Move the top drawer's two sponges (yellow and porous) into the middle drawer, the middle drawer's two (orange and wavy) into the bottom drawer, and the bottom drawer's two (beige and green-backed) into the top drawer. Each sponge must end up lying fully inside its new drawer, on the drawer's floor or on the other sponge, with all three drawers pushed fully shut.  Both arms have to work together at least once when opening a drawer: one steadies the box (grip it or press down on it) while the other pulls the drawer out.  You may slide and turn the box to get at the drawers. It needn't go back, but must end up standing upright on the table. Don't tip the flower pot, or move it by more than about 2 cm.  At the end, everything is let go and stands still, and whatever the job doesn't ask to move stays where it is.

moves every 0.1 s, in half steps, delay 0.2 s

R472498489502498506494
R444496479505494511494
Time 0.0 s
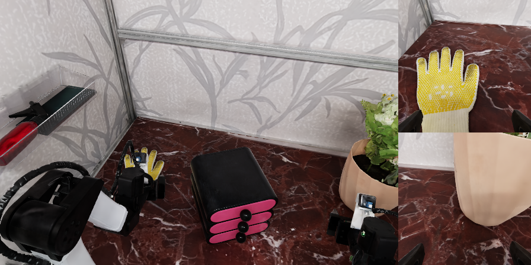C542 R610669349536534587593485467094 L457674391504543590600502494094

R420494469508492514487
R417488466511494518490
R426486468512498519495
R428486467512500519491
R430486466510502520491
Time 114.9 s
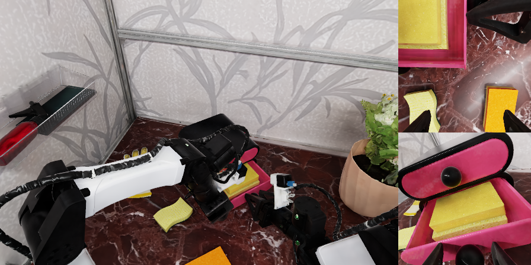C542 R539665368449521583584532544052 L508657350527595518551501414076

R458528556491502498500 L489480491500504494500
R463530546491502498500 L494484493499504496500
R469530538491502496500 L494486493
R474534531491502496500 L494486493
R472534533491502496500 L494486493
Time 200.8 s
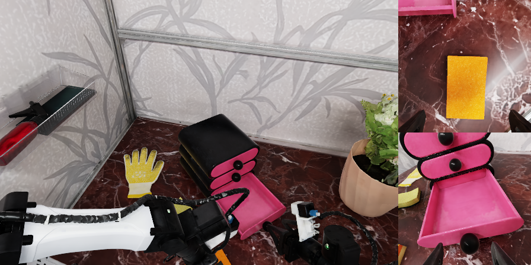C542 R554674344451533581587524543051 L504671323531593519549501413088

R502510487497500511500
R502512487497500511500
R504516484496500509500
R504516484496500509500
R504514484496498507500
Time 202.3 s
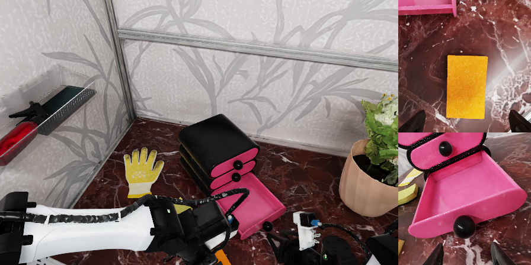C542 R555681342451534580586534538051 L504671322530593519549501413088

R498492501
R500494500
R500494500
R501494502
R501494502
hold
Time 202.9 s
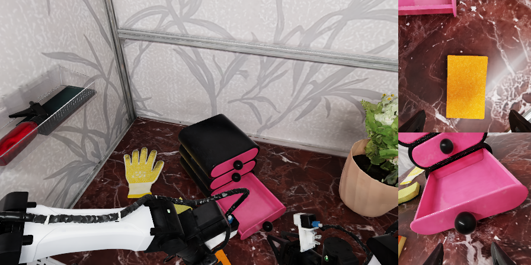C542 R555681341450533580585535539051 L504671322530593519549501413088

hold
hold
hold
L507528504500502500500
L512552507500504500500
L513548509
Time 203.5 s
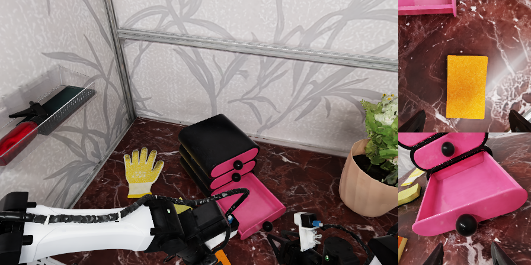C542 R555681341449533580585535540051 L504671322530594518549501413088

L519542509501506496500
L529530512503506489500
L527532515503506489500
L522532512504504491500
L522524510504504491500
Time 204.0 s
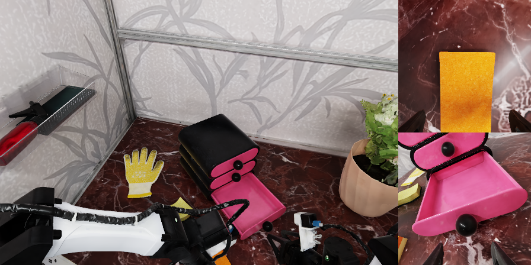C542 R555681341449533580585535540051 L504683322527595516547502412088

L522516510504502491500
L519512509504502491500
L517512508504502493500
L513512509502502493500
L512514507503502495500
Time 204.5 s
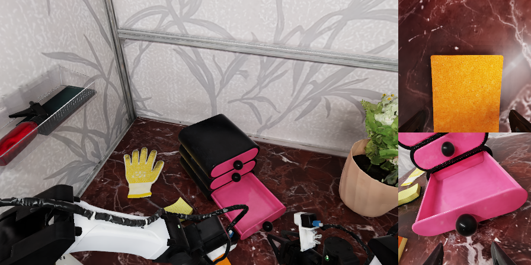C542 R555681341449533580585535540051 L505688323529594516546501411088

L512512507503502495500
L512506507503500495500
L512500507502500493500
L512496507502500493500
L510498505
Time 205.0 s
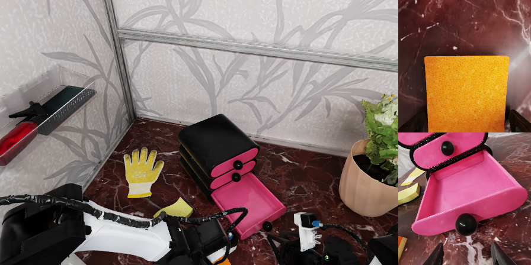C542 R555681341449533580585535539051 L505690323529594516546501411088

L508496506
L506498507
L506498505
hold
hold
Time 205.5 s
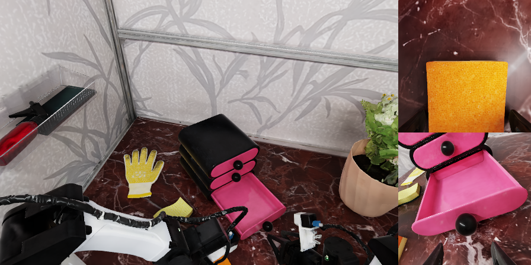C542 R555681341449533580585535539051 L506690324531593517546501411088

hold
L499500498501502502463
L498500499501502502463
L498500501501500502480
L498500501501500502495
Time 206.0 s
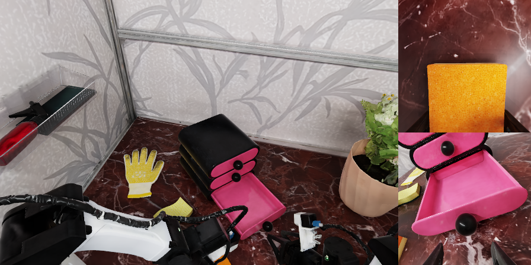C542 R555681341449533580585535539051 L507690324532593517546501411056

L498500499501500502495
L499500498500500500495
L499500498498500501505
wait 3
L500474500
L501448502
L493412527500496500500
L490384551503494495500
L493386581501492498500
